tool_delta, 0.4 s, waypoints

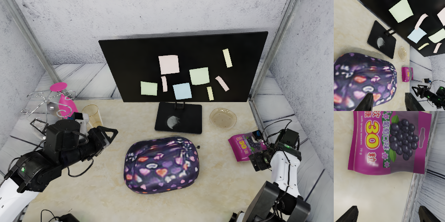R 391 781 388, 11 90 41, 94 -22 25, 75. L -207 556 368, 47 51 72, 66 -74 10, 39. Camera 888, -2 76 65, 100 3 0

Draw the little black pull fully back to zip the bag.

R499500496499500501501 L500500500500500500501
